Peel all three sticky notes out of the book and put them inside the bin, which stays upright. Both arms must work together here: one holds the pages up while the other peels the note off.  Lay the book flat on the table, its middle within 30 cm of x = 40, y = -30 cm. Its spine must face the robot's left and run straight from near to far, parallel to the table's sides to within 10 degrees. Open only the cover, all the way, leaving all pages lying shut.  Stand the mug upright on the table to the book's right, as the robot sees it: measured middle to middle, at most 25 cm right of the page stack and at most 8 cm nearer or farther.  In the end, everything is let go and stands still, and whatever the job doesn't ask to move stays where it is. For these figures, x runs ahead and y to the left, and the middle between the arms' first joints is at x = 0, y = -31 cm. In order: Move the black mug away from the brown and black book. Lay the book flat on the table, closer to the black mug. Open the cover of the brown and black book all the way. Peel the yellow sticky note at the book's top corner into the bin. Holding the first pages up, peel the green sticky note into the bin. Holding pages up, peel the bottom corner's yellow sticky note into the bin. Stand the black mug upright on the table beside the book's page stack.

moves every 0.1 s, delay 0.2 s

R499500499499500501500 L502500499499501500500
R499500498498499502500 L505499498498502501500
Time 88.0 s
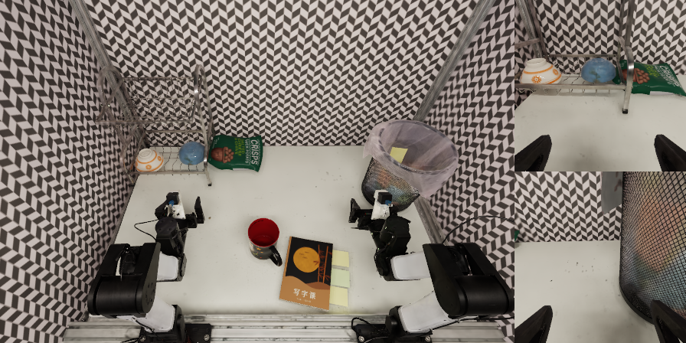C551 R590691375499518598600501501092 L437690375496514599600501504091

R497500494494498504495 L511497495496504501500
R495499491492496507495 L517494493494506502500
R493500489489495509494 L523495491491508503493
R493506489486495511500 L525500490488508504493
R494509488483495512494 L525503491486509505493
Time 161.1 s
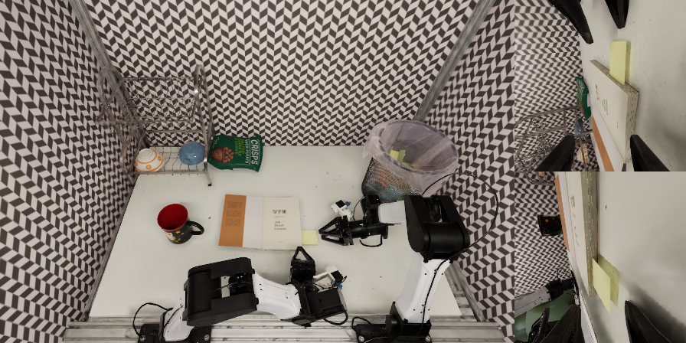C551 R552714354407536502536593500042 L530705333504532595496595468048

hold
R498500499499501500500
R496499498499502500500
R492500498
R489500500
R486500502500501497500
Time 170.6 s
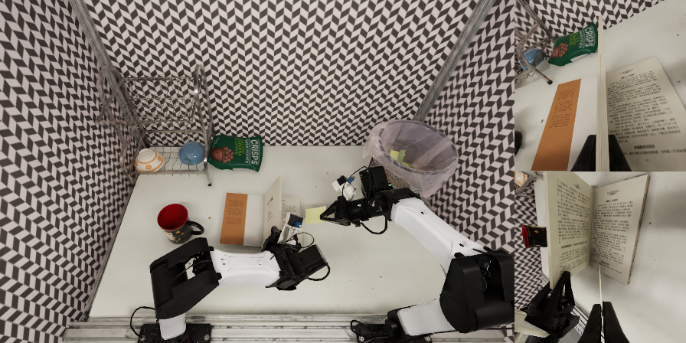C551 R548682354429567522570571509000 L513693349487540591591541495014

R525447521533525491500 L501503499
R530444527532525492500 L500504500
R536442535526525492500 L510510499496511515500
R540438541521524492500 L521516498494521530500
R543430548519523492500 L530523498492530542507
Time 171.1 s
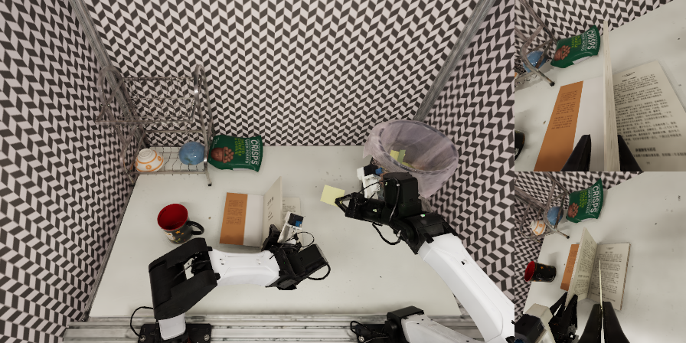C551 R556662357447556563580557517000 L513692349487539591590542495019

R548428551517523492500 L535532496490534549507
R552437549515523491500 L536544495491534553508
R553443545513522491500 L536551494492532555500
R560455538509521489500 L535547491495532552500
R566461533505519487500 L533538488496532548500
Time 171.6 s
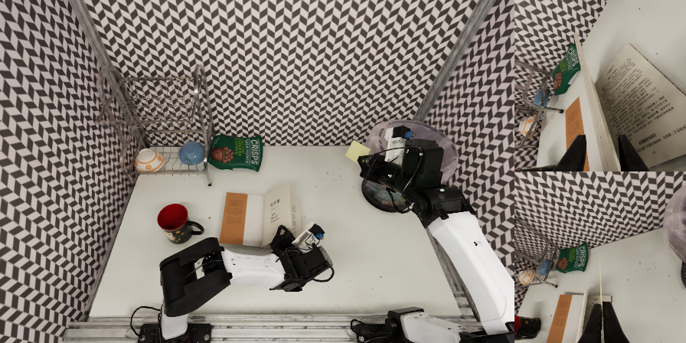C551 R571637376471543585589546506000 L521699349494540591552579468029

R575474526499518484500 L524524481497524532500
R580485520493517481500 L518517475498516517500
R582498514489516479500 L509505472498507506500
R583506510486515479500 L502496472497502500500
R568524508481510482500 L491481480497495495500
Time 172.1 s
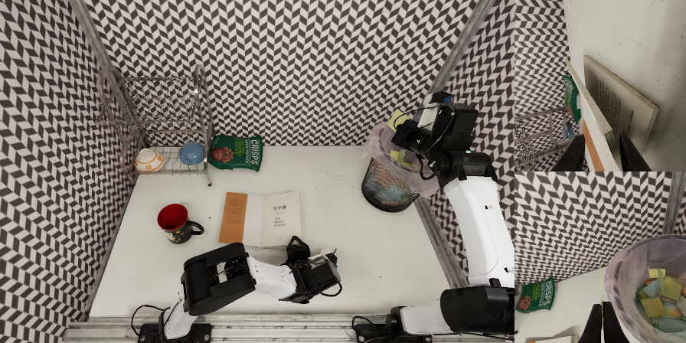C551 R599624391500543590594530485000 L529708343502542591500591458030

R554536508478506486500 L486466487497489488500
R529531504482502492500 L488470493498490488500
R514519498489501495500 L491483495499493492500
R506503494496501497500 L492501495498496498500
R504493494500502498500 L494508495
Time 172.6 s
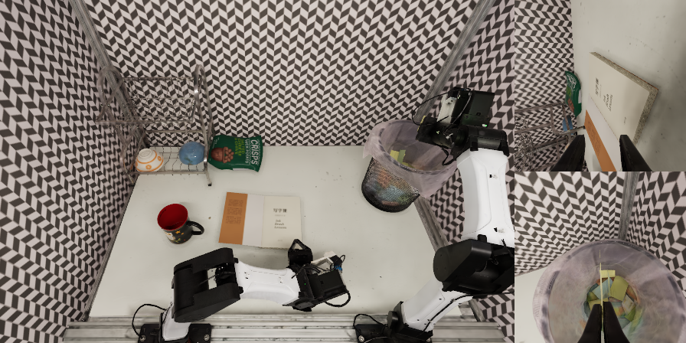C551 R621634396517561578596508472000 L528698337501543590508590457030

R505491495502502498500 L498506496
R505490496502502498500 L500505497
R504490497502502499500 L502505498
R503490497503502499500 L502504499
R502493498 L501504499
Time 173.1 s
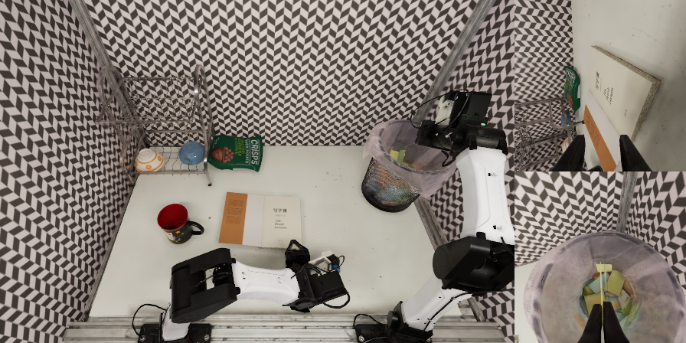C551 R622636396518563575596506472000 L526698336498544590509589456030

R501496498 L501504499
L501505499
L501504499
R500502501 L501503499
R500503501
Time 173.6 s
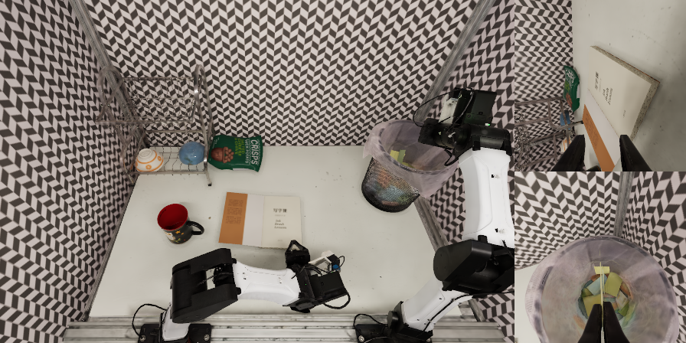C551 R623633395520561576596505471000 L526699336498544590510589456030

R500503501
hold
hold
hold
hold
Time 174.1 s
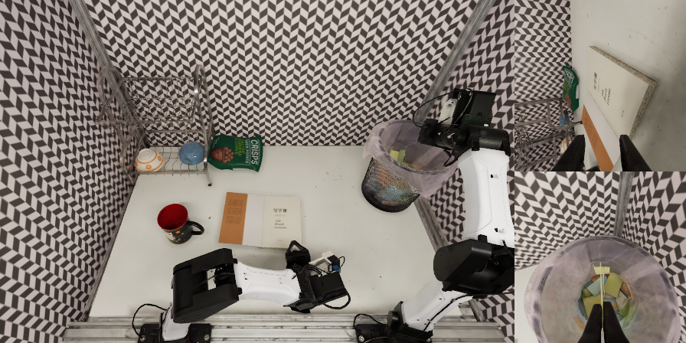C551 R623634395520561577596505471000 L526699336498545589510589456030

hold
R501525505489498501500 L489487499500495494500
R503550511479497502500 L479473497499490489500
R504570515472496503500 L457465499498484481500
R504587515468495504500 L439459502498479475500
R502585508471496504500 L420467505497476472500
R501572505476497504500 L407482507496474474500
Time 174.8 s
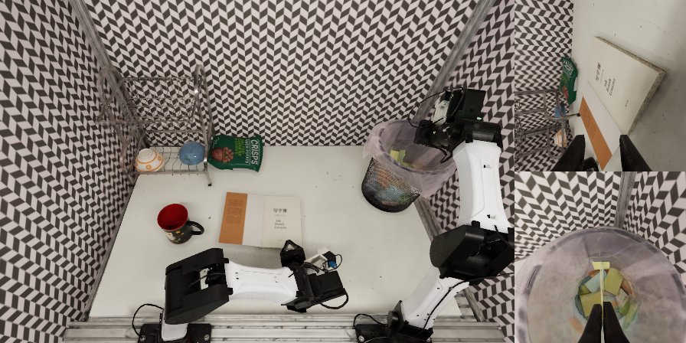C551 R624644399518571568596503472000 L521694335496547588523586455030

R500554504483498503500 L404492507495474476506
R500546504486498502500 L408493506495475475506
R500535503489498502500 L412492505495476474505
R499527502491498501500 L414492504495476474500
R499519501493498501500 L419495503495478475500
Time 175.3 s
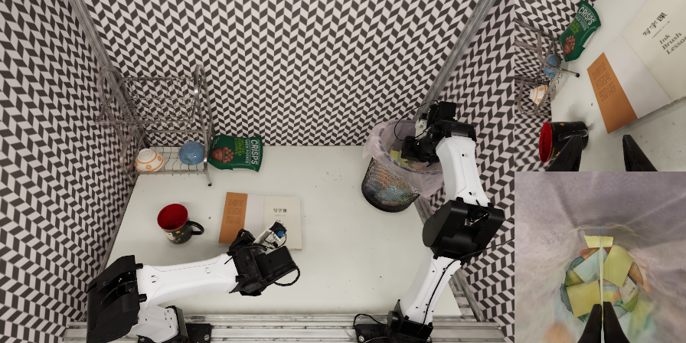C551 R625668402513586549596502472000 L486683339485554583565569467036

R498513500494498500500 L424498502494481477500
R498510499495498500500 L434501501494485480500
R498511499495498500500 L444502500494489483500
R498512499495498500500 L454504500494493485505
R498512499495498500500 L459504501494495485505
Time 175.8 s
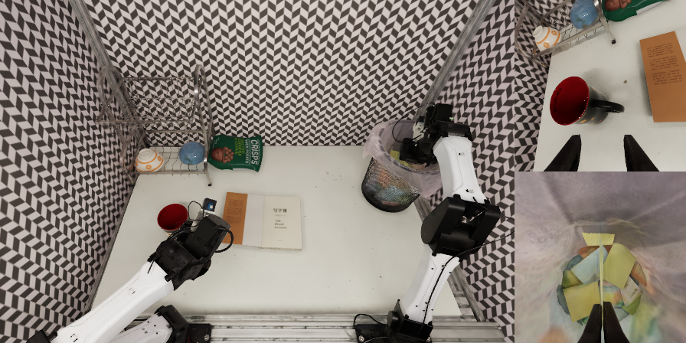C551 R625671403512588547596501472000 L449676342475563574593537499037

R498511499495498500500 L462502503495496485500
R498508499497499500500 L464498506497497483500
R498503499 L467496515500496482500
L468497522501496481500
L482504530502498484500
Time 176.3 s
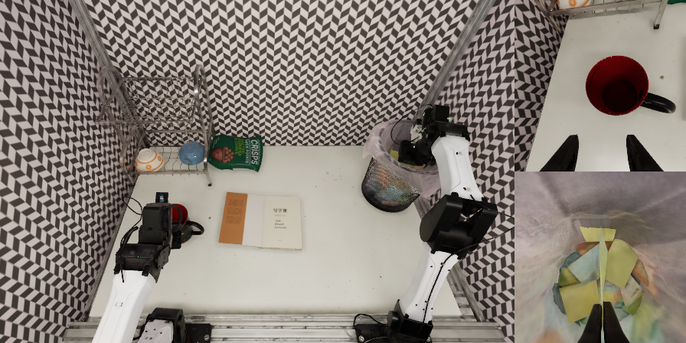C551 R625674402512589543596500473000 L429678342474573563596520517042

L492506535505499486500
L501503532507501491500
L500496526509499494500
L498489519509499497500
L498487514508499499500
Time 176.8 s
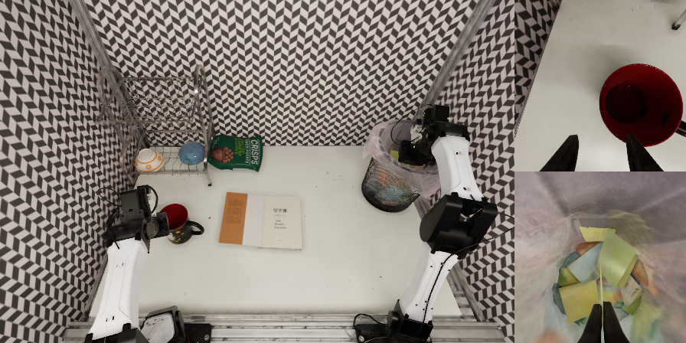C551 R626674402512589543596500473000 L421685350483582555597504524042

L497487511508500500500
L497489509507500500500
R500498500 L498490508506500501500
R500497500 L498490507506500501500
R500497501 L498491506505500501500
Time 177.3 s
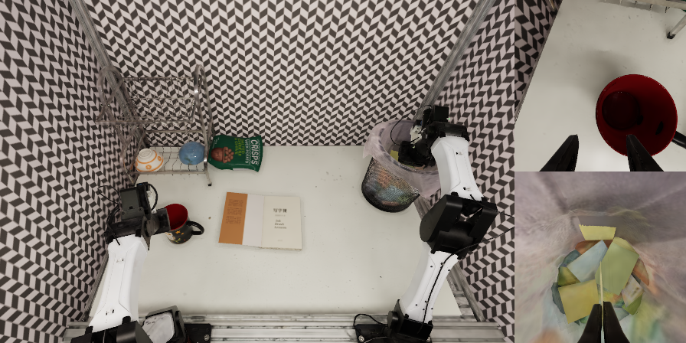C551 R625675402512590542596500473000 L421684352485581557597501525042

R500496501 L498493504504500501500
R500496501 L499495502
R500496501 L500496501
R500496501
R500496501
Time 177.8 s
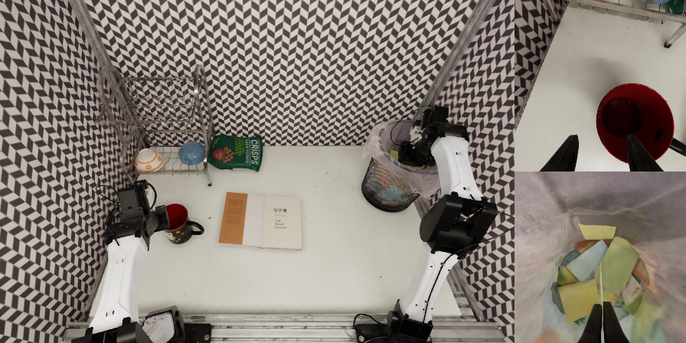C551 R625675402512590542596500473000 L421682354484578561597500525042

R500496501
R500497501
R500497500501499500522
R500497500500499500522
R500497500500500500516
hold
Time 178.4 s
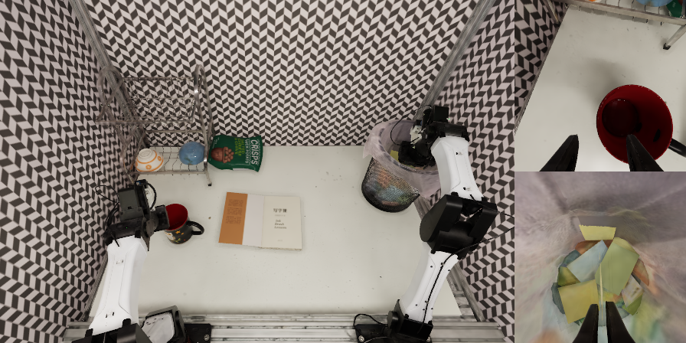C551 R625674402512590543596500473014 L421682354484577561597500525042

hold
R500502499
R498476494505500499505 L496511504
R497449489512500497505 L493521509
R495427484520501496506 L492531512
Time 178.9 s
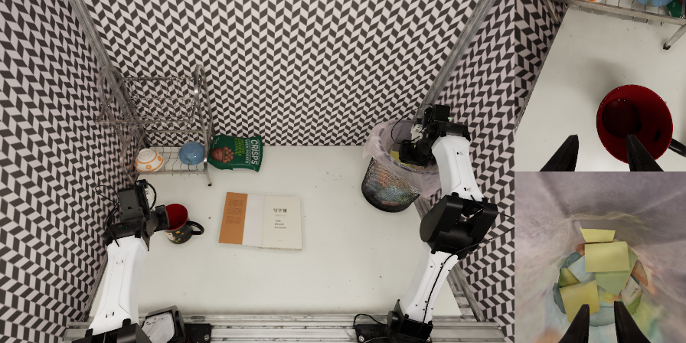C551 R626673402512589544596500473023 L421682354484577561597500525042

R495416481526501495500 L492539512
R495427483529503496500 L494537511
R496442490530504497500 L495532512
R489459496528503500500 L497527509501502500494
R483464500529502502500 L499524505501502500494
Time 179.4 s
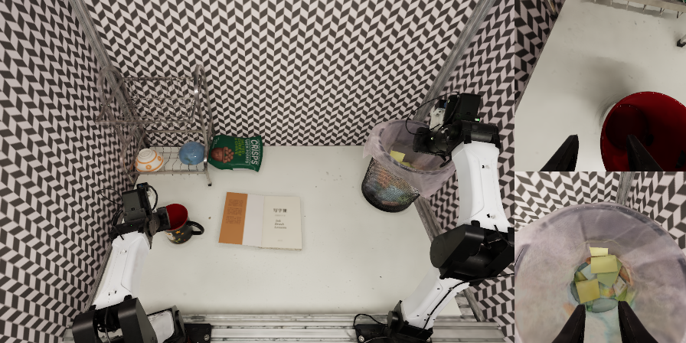C551 R622642392519570569596501472030 L418692359483578560596500527042

R461472501525497509500 L499517502501502500487
R441477500522492515500 L500512500500502500490
R429485499520489519500 L500507499499501500469
R425493495517487521500 L501504498498501500473
R442501489515490519500 L500505497497501500491
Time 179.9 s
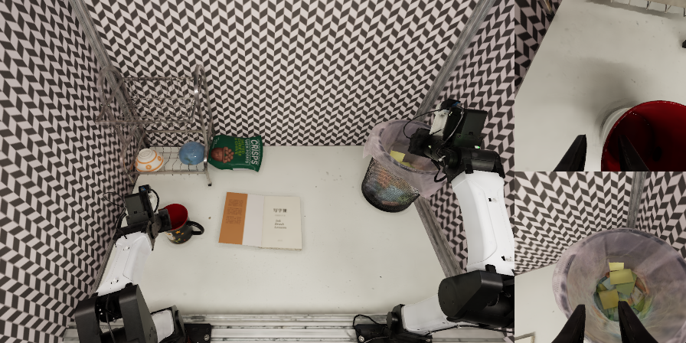C551 R610633388512552584596514477030 L418695361484576562597499526019

R458502484514492516500 L500505497497501501492
R488505474510501505520 L500505497497501501492
R508507467507508495520 L499505497497501501492
R530511460504512488526 L499505497
R547518455501516483516 L500505497
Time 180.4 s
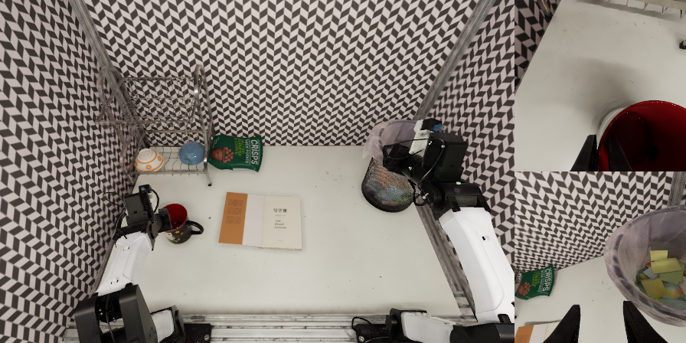C551 R592635376497541591594531489049 L418695361485576563597498526009

R557523453499517481522 L500505497
R560527452497517480515 L500505497
R551528459495514482517 L500505497
R541527466494511484510 L500505497
R528522479495507488508 L500505497
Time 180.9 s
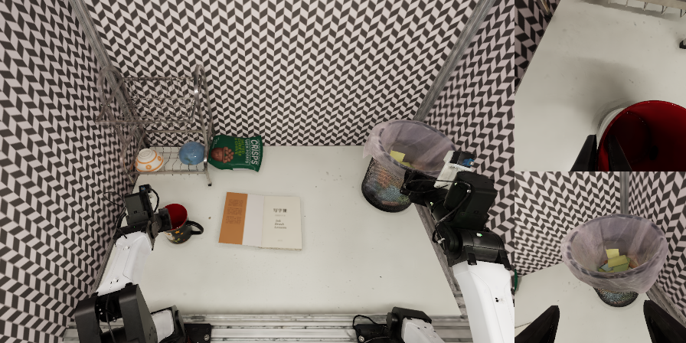C551 R609639356522536591595515472081 L418695361485576563597499525009

R519518488495504492500 L500505497
R510515497496501495500 L500505497
R505512502497499498500 L500505497
R502511503497499499500 L499504497
R502510504 L499504497
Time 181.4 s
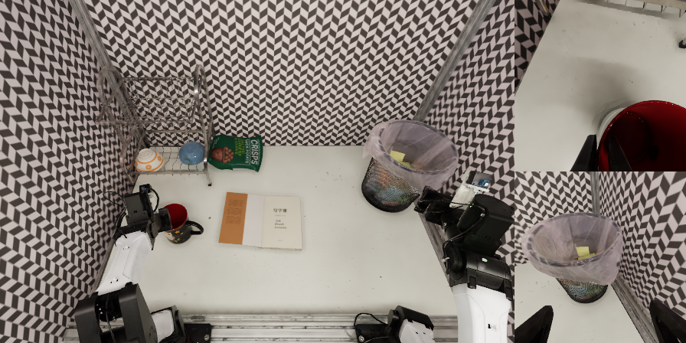C551 R618642347536534587592501462090 L418695361485577563597499525009

R502510504 L500504497
R502510504 L500504496
R502509504 L499504496
R502506504 L500504497
R501501503 L500504497
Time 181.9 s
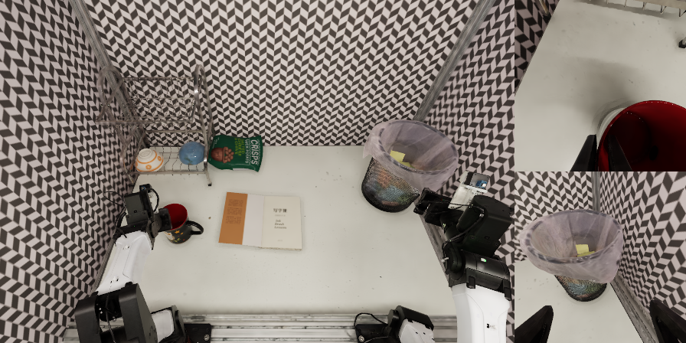C551 R618644347535536587593500462090 L418695361485577563597499524009

R501498501 L500504497
R500496501 L500504497
R500497500 L500504497
L500504497
L500504497
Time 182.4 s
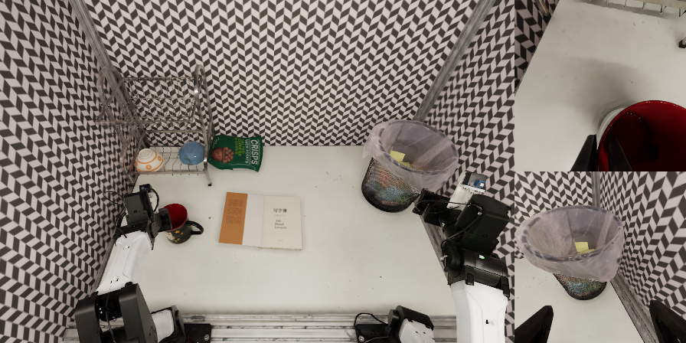C551 R619645347535536586593500462090 L418695361485577563597499524009

L500504497
L499503497
L499497498
L499491498
L499473498
L499457499
L502440501
L506425507507499499492
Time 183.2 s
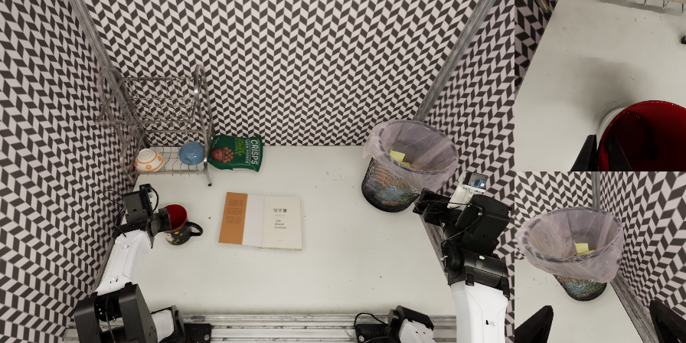C551 R619645347535536586593500462090 L418695359484580559597501524009

L524413519514504497493
L541406528519510496493
L565419531520516495493
L579432529519517493493
L588448527517517491493
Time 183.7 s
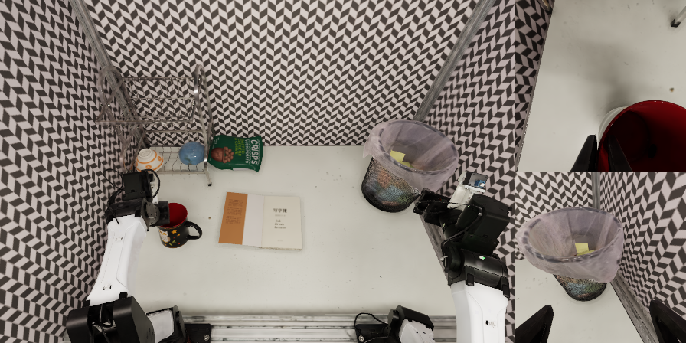C551 R619645347535536586593500462090 L424680356485586549598508515009

L591454527517515489493
L592456531518514488493
L594455534518513486493
L596453536519513484493
L599451537518513482493
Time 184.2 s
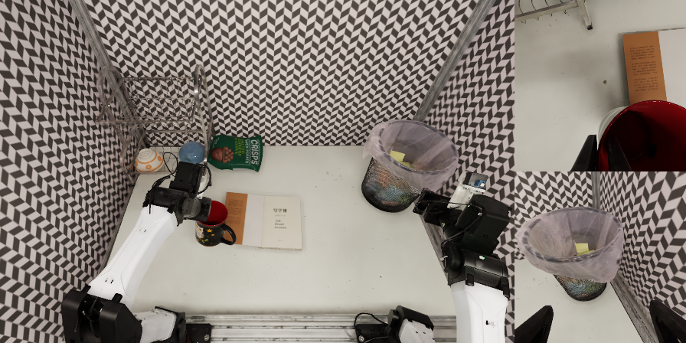C551 R619645347535536587593500462090 L457677358500588548598510481009

L603450536518514481493
L606449536517514479493
L609448535516515478493
L610448533515515477493
L611449531513516477493
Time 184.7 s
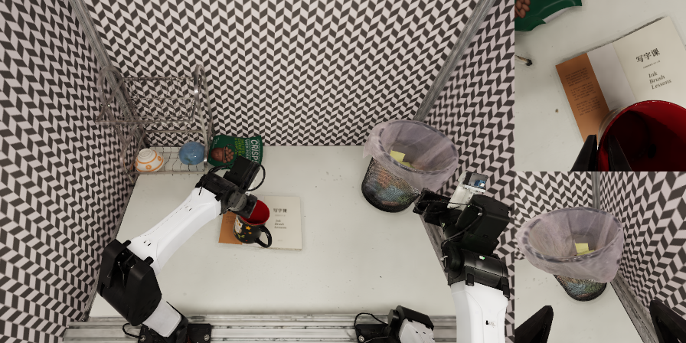C551 R619645347535536587593500462090 L491678362512589545588511455009

L611452527511518476493
L607455523510518477493
L604459518508518477493
L598463514506518478493
L595465511505519478493
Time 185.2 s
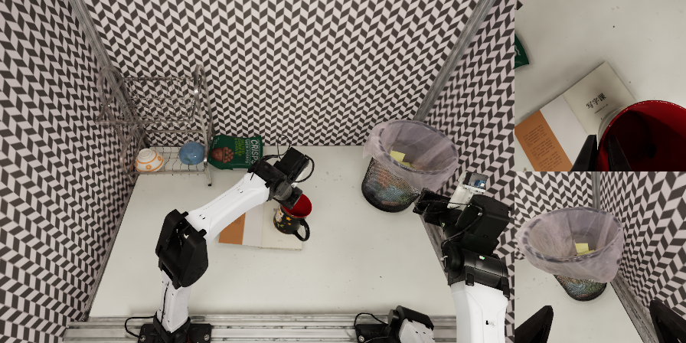C551 R619645347535536587593500462090 L525679371525587543576510436009

L580472508505514479493
L566477505505509479493
L549479502504505480493
L543476505505503478493
L540467509506501476493
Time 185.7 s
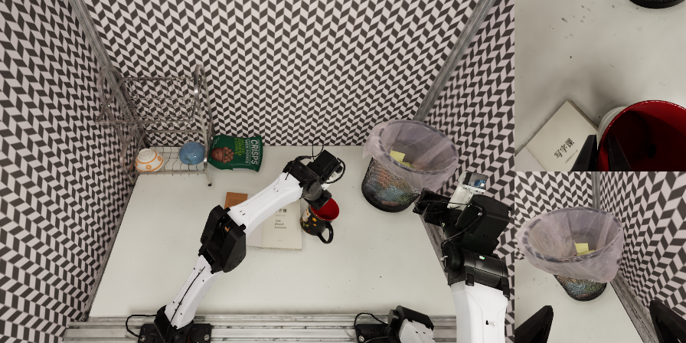C551 R619645347535536587593500462090 L548689373531588536563509423009

L539462510507500475493
L536459508506500477493
L533459506505500478493
L531459504505500479493
L531459504505500479493
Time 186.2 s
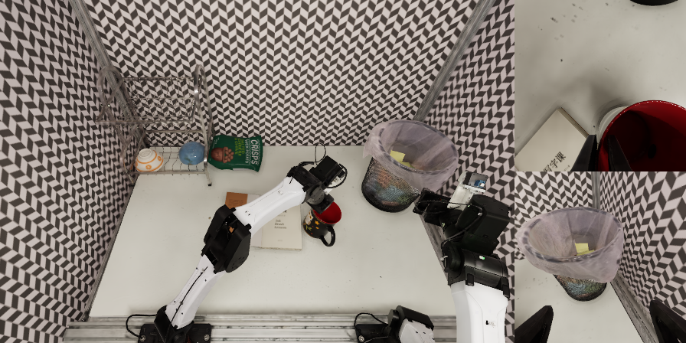C551 R619645347535536587593500462090 L551693374534587536562508422009

L530459504504500480493
L528459503504500480493
L527460503504500481493
L525460505505500482493
L520462507505500485493
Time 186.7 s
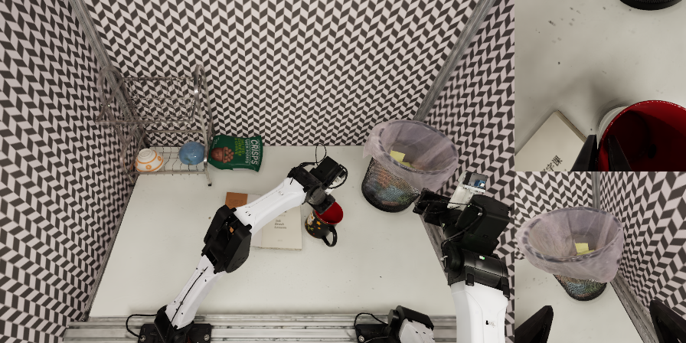C551 R619645347535536586593500462090 L553693373536586536562506422009

L515465508506500488493
L510468508506500490493
L507474507505500493493
L504483506504500495493
L501494504
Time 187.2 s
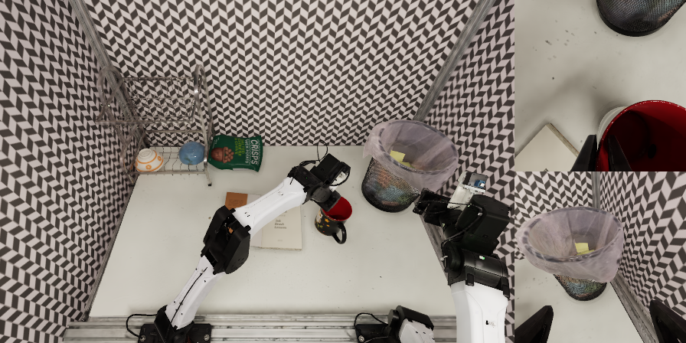C551 R619645347535536586593500462090 L558686373546581537562500422009

L499504502
L497509501
L497510500499500503493
L497509499499500503493
L498509499
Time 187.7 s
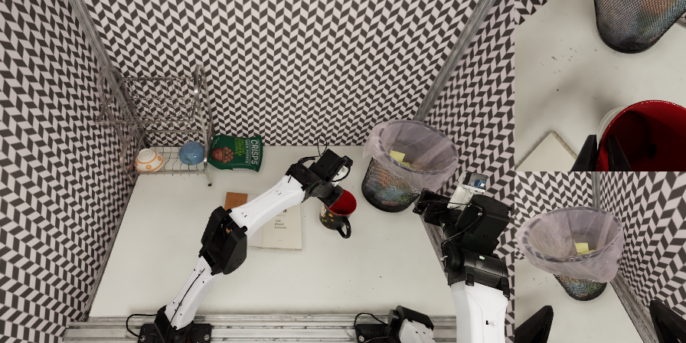C551 R619645347535536586593500462090 L559681374550577540562500422009

L498509499
L497509500
L498509499
L497508500
L498508499
L498507500
L499506500
L499505501
L500514501
L500523501
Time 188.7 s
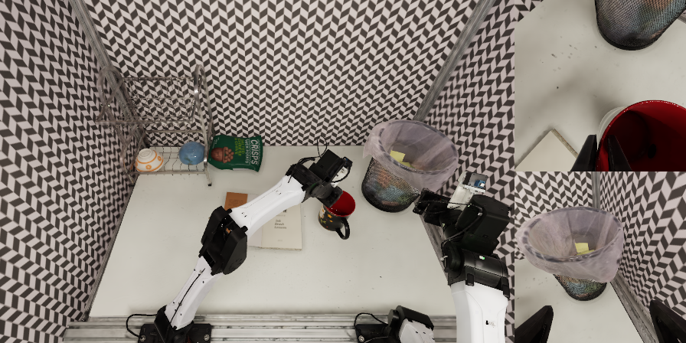C551 R619645347535536586593500462090 L559682374549578539562500422009

L501527501
L503519502
L507504505503500495493
L509497507504500494493
L506498505503500495493
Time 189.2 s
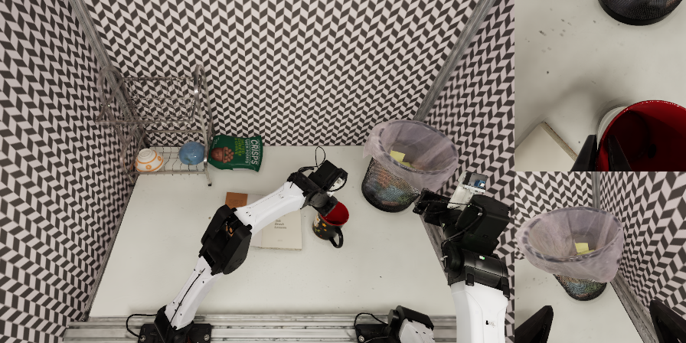C551 R619645347535536586593500462090 L557694373545582536562500422009

L504500503502500496493
L503501501502500497493
L500503500
L499505499
L498506499
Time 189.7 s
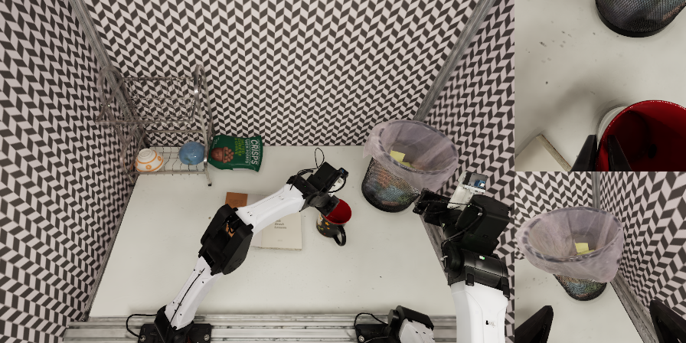C551 R619645347535536586593500462090 L559695374549578539562500422009

L498506499499500501515
L497506498499500502515
L497506498499500502512
L496507497
L495508497498499503500
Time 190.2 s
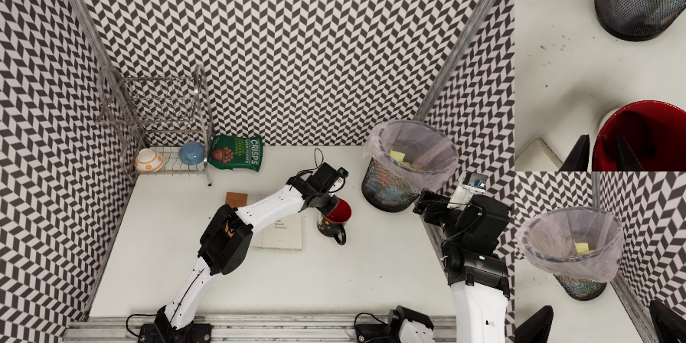C551 R619645347535536586593500462090 L560694375551576540562499422022

L495508497498500503500
L496506497498500503512
L495504497498500503512
L492487494499500502513
L488470491499500502507
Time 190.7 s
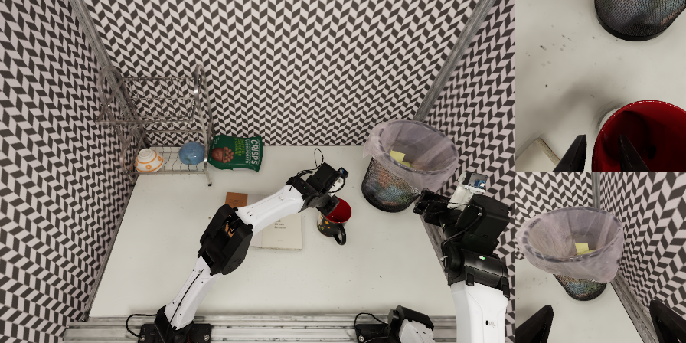C551 R619645347535536586593500462090 L560695374550577539562499422033

L473451478499500501527
L460436468500500500524
L445429455501500499540
L438432449501500500528
L456461464499500501514
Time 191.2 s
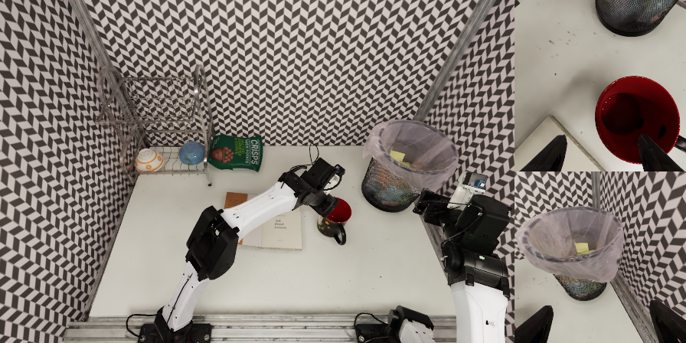C551 R619645347535536586593500462090 L551682368550578539562499422070

L477488482498499503500
L493512495496499505500
L497524498495500507500
L498522499496500506500
L499520499497500505500
